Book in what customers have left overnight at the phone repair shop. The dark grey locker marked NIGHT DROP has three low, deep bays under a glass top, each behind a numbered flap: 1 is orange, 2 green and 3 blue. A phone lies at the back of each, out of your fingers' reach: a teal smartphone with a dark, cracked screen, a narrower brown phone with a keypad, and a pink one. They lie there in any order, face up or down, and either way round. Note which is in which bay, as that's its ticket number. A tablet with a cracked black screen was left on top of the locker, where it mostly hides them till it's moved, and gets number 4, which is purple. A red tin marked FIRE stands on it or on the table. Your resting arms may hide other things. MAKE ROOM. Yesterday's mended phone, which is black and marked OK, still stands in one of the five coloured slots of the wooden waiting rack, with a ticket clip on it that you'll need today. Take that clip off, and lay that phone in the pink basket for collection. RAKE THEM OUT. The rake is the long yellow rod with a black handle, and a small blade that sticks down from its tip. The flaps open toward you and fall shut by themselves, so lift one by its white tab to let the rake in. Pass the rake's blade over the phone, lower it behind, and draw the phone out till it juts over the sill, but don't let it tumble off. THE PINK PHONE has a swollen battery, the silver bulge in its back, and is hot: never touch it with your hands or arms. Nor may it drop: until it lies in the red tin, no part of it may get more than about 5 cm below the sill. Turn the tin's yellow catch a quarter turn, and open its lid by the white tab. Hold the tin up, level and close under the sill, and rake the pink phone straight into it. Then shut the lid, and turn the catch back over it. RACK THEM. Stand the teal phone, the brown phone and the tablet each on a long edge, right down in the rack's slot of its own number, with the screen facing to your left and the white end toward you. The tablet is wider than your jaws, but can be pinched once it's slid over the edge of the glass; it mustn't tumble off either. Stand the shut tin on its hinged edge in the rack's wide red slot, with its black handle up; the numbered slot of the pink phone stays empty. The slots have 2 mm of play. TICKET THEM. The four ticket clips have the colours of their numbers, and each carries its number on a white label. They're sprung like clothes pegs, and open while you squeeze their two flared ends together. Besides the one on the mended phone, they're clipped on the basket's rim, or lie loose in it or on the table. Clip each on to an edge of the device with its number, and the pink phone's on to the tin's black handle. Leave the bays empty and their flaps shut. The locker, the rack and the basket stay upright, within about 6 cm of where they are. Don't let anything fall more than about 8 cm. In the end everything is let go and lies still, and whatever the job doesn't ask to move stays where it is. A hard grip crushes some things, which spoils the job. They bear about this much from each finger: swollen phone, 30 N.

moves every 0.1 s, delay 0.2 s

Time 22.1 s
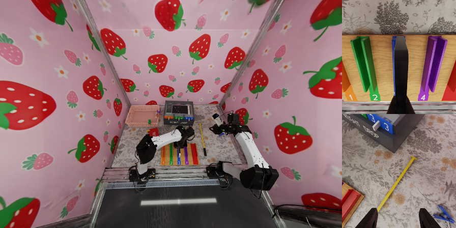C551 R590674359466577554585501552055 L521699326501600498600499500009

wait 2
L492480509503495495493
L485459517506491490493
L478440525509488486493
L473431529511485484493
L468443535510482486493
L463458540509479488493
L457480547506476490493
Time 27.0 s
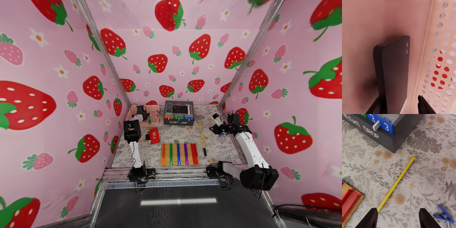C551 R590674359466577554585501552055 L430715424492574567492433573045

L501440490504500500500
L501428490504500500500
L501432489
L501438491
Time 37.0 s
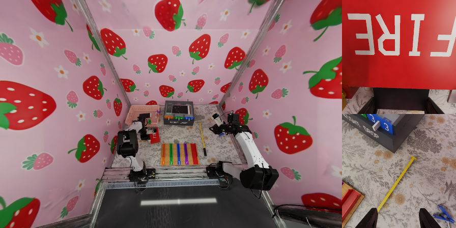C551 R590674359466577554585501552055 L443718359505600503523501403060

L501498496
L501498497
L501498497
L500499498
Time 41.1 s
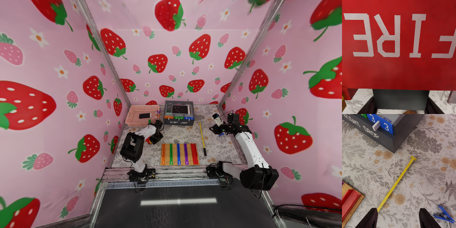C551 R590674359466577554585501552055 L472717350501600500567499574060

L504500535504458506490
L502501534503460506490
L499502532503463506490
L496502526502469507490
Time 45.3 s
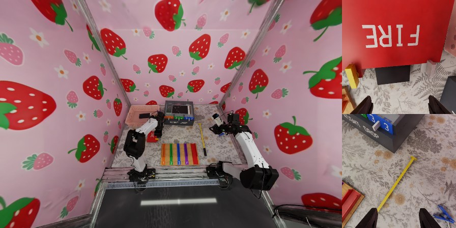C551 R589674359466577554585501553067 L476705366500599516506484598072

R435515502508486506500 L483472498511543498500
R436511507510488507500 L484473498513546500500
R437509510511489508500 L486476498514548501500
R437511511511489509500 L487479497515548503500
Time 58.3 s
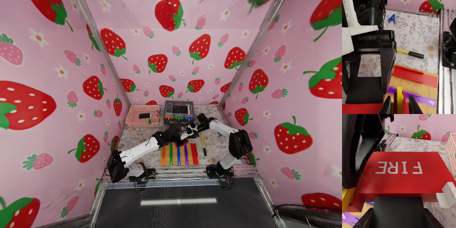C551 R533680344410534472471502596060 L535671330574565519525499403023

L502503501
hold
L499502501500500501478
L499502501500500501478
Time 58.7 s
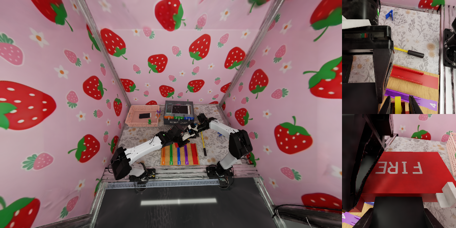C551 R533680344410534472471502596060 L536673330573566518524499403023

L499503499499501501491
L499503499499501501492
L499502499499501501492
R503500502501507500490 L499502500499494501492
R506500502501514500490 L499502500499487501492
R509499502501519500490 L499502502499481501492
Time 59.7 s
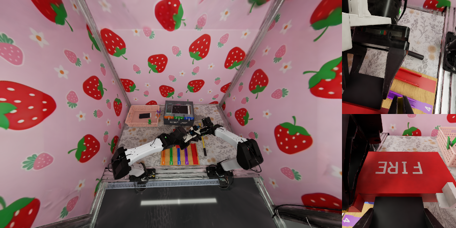C551 R537681340407534490491504599060 L538673327569567526537497407007

R505495513503525500490 L490500515502469500495
R505495512503525500490 L490500514502469500495
R506496512503526500490 L490500515502469500495
R506494512503526501490 L490499515503469501495
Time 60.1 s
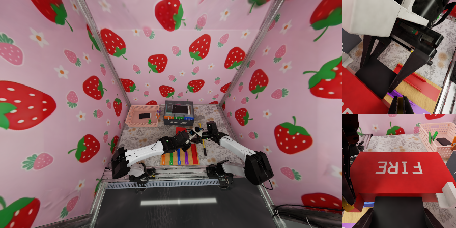C551 R540681340407535511513505599060 L538674328561567541558497419007

R506494511503526501490 L490498515503470501495
R506493509504526501490 L490497514504470501495
R506493508504526500490 L490497513504471501495
R503492509504519501490 L491497512504478501495
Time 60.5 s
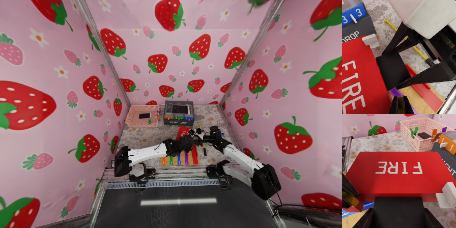C551 R543682339413537532536505593060 L537674329548569554577497436007

R501492511504512501490 L492496511505485501495
R499493511504506501490 L493497509504491501495
R498493509505504501490 L494496507504494501495
R497492508505503501490 L494496506504495501517
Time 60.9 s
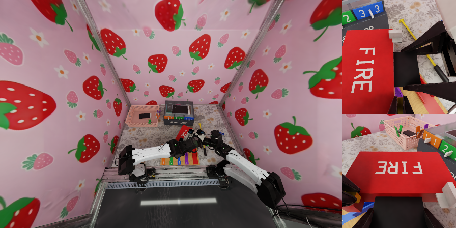C551 R544682339418538543548505587060 L537674330540569561585497448007

R497492508505503502490 L494496506505496501517
R498492508504502502490 L495496506504497501513
R499492508504502502490 L496497504503497501500
R499492506503501502490 L497498503
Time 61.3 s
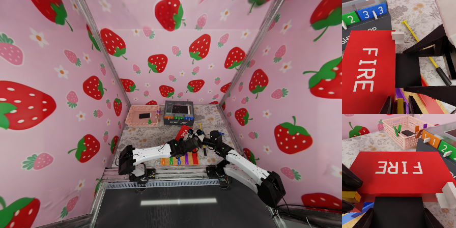C551 R544682340419538545550504587060 L536674331538567564587499450022

R500493504503501502490 L498499501
R500495502 L496491495
R500497501 L494482490
L492474485
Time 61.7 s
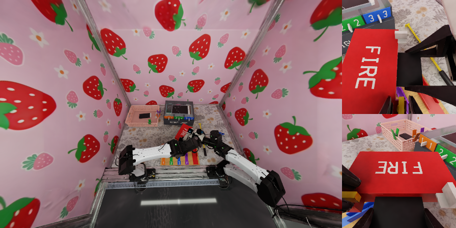C551 R543681341419535547550502586060 L535673331536566566588500452022

L488470484
R498500501500493499490 L490479497499506501500
R495500503500487499490 L494488511498513503500
R492499504500480500490 L498496521497519505500
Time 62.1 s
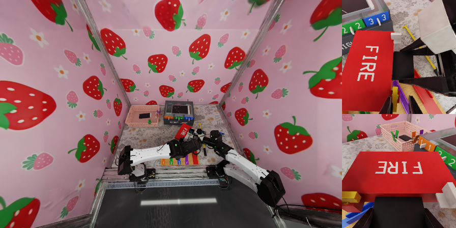C551 R543680341418534546550502587060 L535665327537566565587500450022

R487492502502475501490 L503499525497524505500
R485488497503472502490 L506498522497528504500
R483486494504470503490 L508496520497530502500
R485491491503470503490 L506495519497531501500
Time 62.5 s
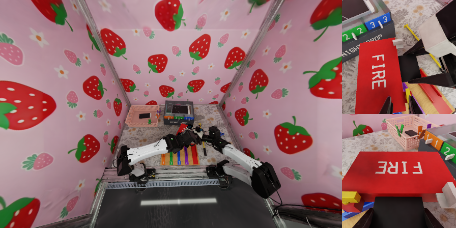C551 R542683346413537533537503593060 L532666337540571558580504440022

R486495489501470502490 L505497518497532501500
R487497487499471502490 L501500517496532502500
R488497486498471502490 L498501515496533502500
R490497484497472502490 L494502510495532502500
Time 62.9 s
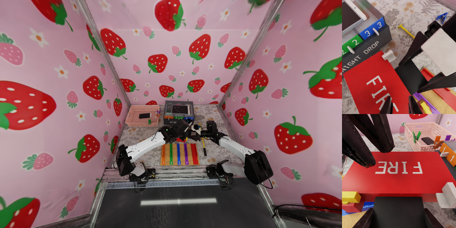C551 R538681348408536513514499599060 L529664347549574547565504424022

R492498482496475502490 L492503505495530501500
R494499480495478503490 L493503500495527501500
R496499478493481503490 L494503496495523500500
R497498479492484504490 L496502494496520499500
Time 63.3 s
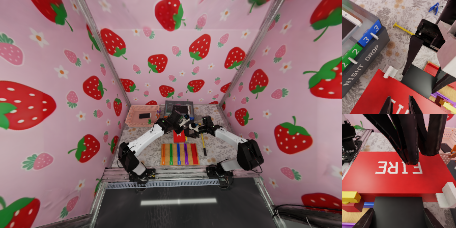C551 R534681349408538496493495600060 L524665355555577533548503412022

R498496480491486504490 L496501493496517498500
R498495481491488504490 L496501494496515498500
R498494481491488504490 L496500496496513498500
R497493482490489504490 L496500497496512498500
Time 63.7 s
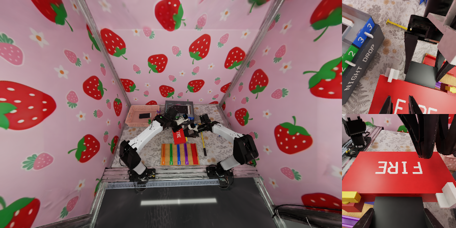C551 R534682349409539487483494598060 L522665356557578524536502407022

R497493482490490504490 L496500496496512498500
R497493481489492505490 L499500495497510497500
R498493480489493505490 L501500493497508497500
R498492481489494505490 L503500493497506497500
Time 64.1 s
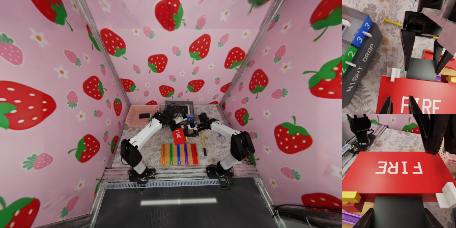C551 R533682349410540482477492597060 L519665357558579520530502405022

R498492482489495505490 L503500494497505497500
R497491484489496505490 L503500494497505496500
R498492484489496505490 L504499495497505496500
R498493487490497503490 L503500496497504497500
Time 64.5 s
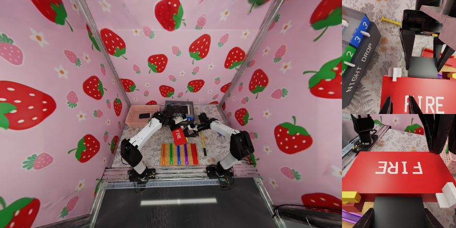C551 R533682348410539479475493597060 L519665356558579518528501404022

R500495490492498502490 L502500497498502498500
R501498493494499501490 L501500498
R501499495496500500490
R501501498
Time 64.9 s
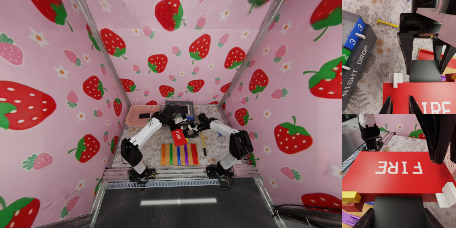C551 R533680345410534474472499596060 L520666355561578514525498403022

hold
hold
hold
L506508503503497501500
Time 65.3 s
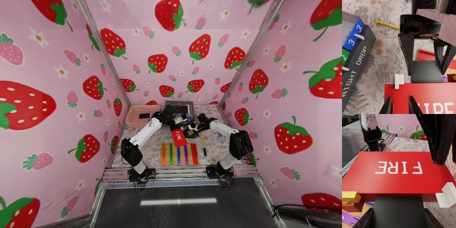C551 R533680344410534474472500596060 L520665355561578514525498403022

L512517506506495502500
L516523508505496503500
L517523507502497504500
L514515509501498502500
L509513508500498502500
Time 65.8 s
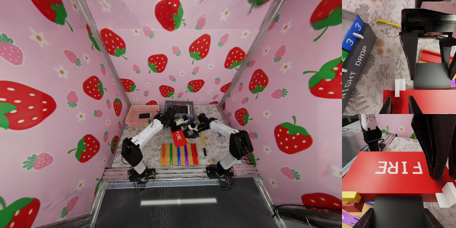C551 R533680344410534474472501596060 L523670356560579517526501403022

L506507505
L504502503
L504502503
L504502502
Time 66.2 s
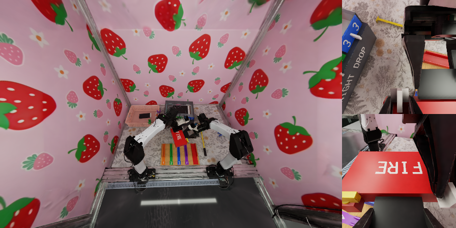C551 R533680344410534474472501596060 L525673358559579516526501403022

L503502502501498501495
L503502502501498501495
L502502502500498501495
L501502501500499501495
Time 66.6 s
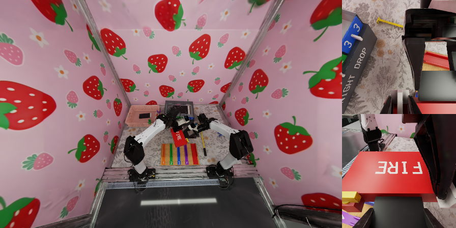C551 R533680344410534474472501596060 L525673358558579518527502404018

L500501501500500501495
L500500501500500500495
L500500500500500500495
L500500500500500500495
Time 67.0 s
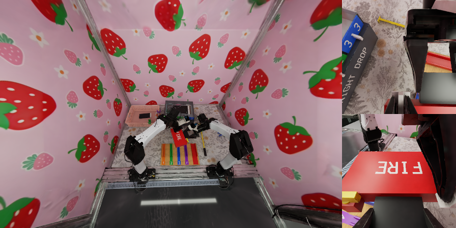C551 R533680344410534474472501596060 L526673358557580518528502404011

L500500500500500500495
L499499500500500500495
L499499500500500500496
hold
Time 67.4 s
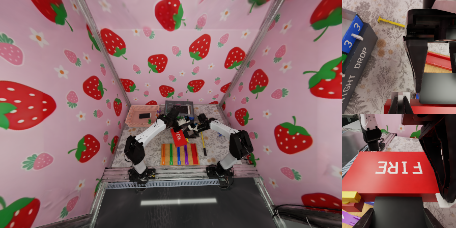C551 R533680344410534474472501596060 L526674358557580518528502404006

L497488499500500498509
L495476499501500496500
L491467497502500494500
L488459494502501492500
R501502500 L482455492503501491500
R501502500 L476450490504500490500
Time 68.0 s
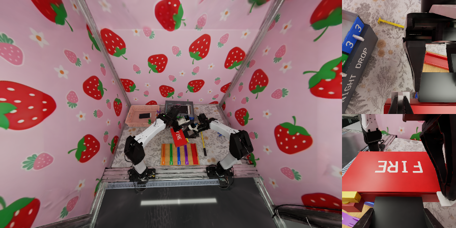C551 R532679344409532473472500596060 L525671358559579517527501404006

R501502500 L470452488504500490500
L467458487504500491500
L465466487503500492500
L463472486503500492500
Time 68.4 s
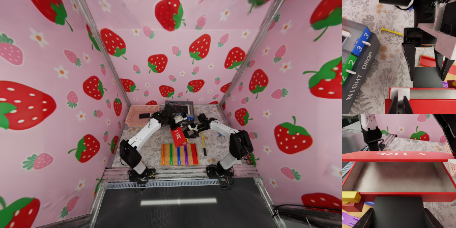C551 R533680344409533474472501596060 L519659356566573519527501404006

L462479485503501492500
L461485485503501492500
L462491485503501493500
L463495484503501493500
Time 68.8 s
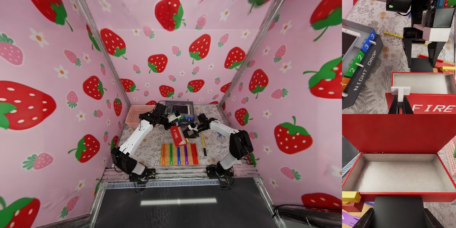C551 R533680344410534474473501596060 L508652353571568521528501404006

L463501484504502493500
L464504484504502493500
L466509485505503493500
R499498500 L469513486505503493500
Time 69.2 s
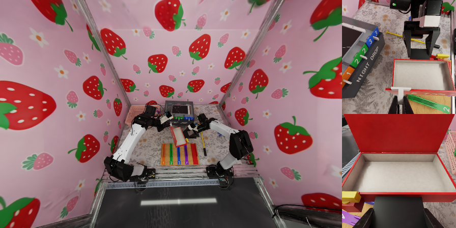C551 R533680344410535474473502596060 L497653350575562523530499405006

R499498500 L473516487505503494500
R499497500 L476518488505503494500
R499497499 L485512490505503496500
R499497500 L491508492505503497500
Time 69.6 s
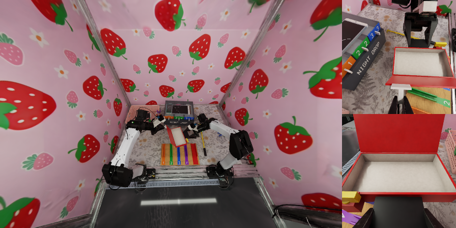C551 R533681344410536474473502596060 L487658348579557524530499405006

R499497500 L495504493504503498500
R499497500 L497502493503502499500
R499497500 L498501494503502499500
R499497500 L498501494502502499517
